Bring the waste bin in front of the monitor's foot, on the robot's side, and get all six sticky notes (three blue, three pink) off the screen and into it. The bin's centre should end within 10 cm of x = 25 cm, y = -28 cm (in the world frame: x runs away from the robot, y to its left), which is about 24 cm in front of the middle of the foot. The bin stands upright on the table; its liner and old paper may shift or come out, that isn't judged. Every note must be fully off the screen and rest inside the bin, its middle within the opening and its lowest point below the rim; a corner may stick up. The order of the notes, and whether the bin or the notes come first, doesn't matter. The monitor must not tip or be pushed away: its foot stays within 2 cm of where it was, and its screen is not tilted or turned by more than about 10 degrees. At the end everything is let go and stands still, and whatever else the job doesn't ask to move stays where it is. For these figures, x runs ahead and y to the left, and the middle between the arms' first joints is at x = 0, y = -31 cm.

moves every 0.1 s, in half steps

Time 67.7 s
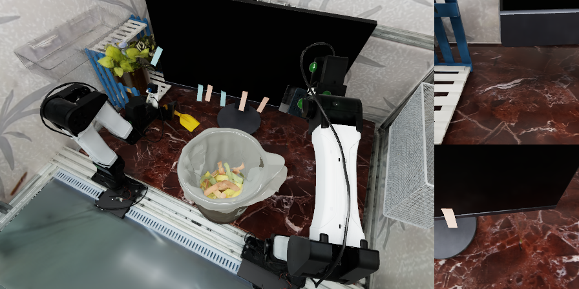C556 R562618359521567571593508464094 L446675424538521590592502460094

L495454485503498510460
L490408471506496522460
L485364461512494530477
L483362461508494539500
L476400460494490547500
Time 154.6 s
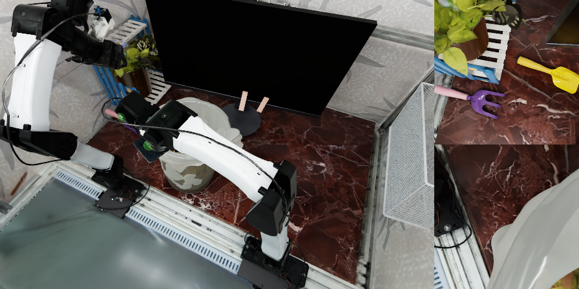C556 R454638340470586541573493568011 L421612398515580558597500474070

R494502538503502487500
R504512527502500486500
R509520518502500486500
R513522514502500486500
R512524512502500486500
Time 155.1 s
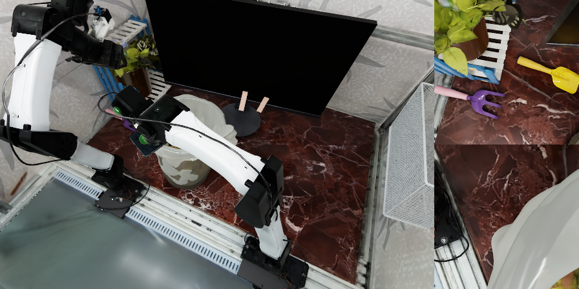C556 R451639344470586542574493567011 L421612398515580558597500474070

R514526511503498487500
R514530511503498487500
R513528509503500487500
R516528505501500488500
R518530500499502489500
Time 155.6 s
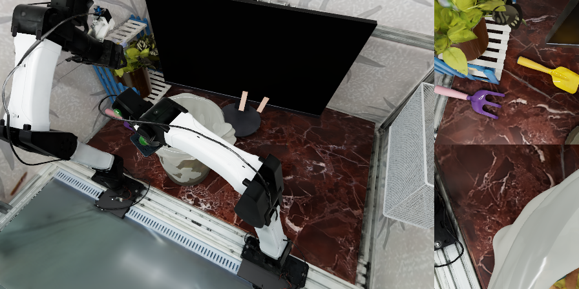C556 R451642346471585544573490568011 L421612398515580558597500474070

R517530498497500490500
R518524496496500491500
R517520494496500491500
R519518493494502492500
R519518493494502492500
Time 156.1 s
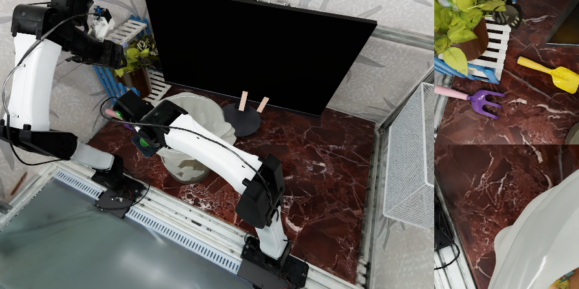C556 R451643346472585545573488568011 L421612398515580558597500474070

R519518493494502492500
R519518493493502490500
R517516494494502492500
R515516495494502492500
R513514494495502494500
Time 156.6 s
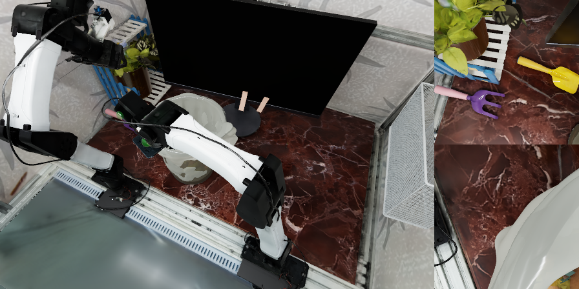C556 R452644346473586544573488568011 L421612398515580558597500474070

R508510494497500495500
R505506496
R501504497
hold
hold
R501500497499500498540
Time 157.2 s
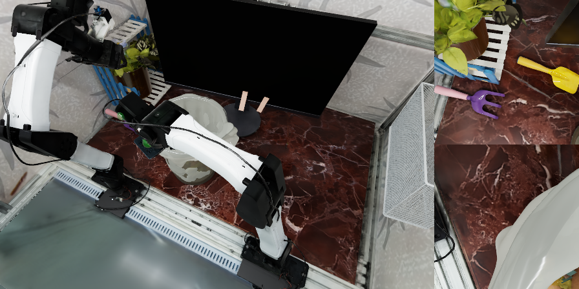C556 R453645345475587543573488568019 L421612398515580558597500474070

R501500497499500498540
R499468498500500500524
R495436498
R496394495513498509500
R503376487521498512500
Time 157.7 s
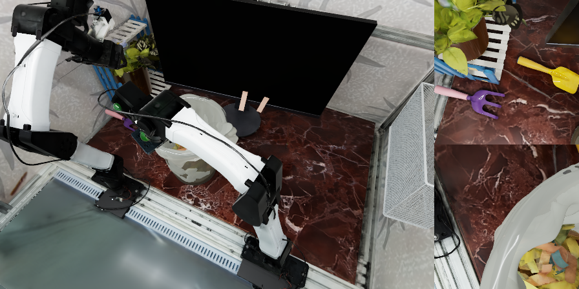C556 R454635345473586544574489567050 L421612398515580558597500474070

R540394500521512516500
R571406517521524521500
R590428534520532523500
R592438551522536527500
R576448556523534529500
